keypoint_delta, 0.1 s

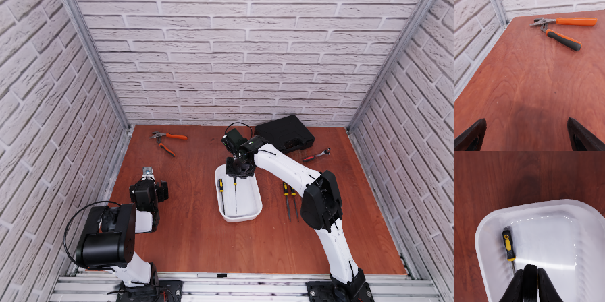R 40 786 514, -17 95 25, 98 18 0, 14. L -305 831 490, -30 47 83, 95 19 24, 85. Camera 886, 1 78 63, 100 -1 0

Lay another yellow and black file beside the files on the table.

R548477501521502506494496506 L500500500500500500500500500
